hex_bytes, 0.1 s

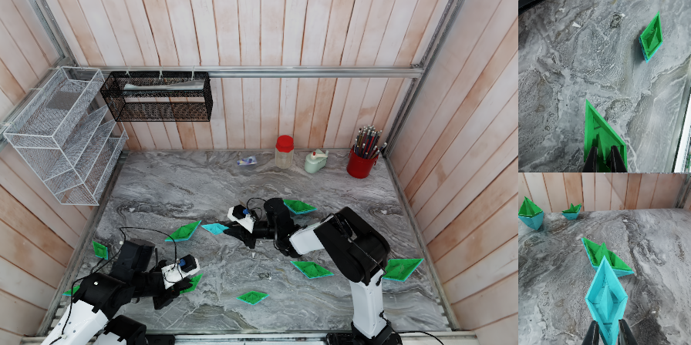R -103 809 455, -95 28 17, 17 -2 99, 17. L -200 789 278, 60 75 27, 38 3 -92, 7. Camera 901, 0 76 65, 100 1 0

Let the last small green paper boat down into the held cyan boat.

7DB7088549328067C3D7D8077F37A77E280583CF4C
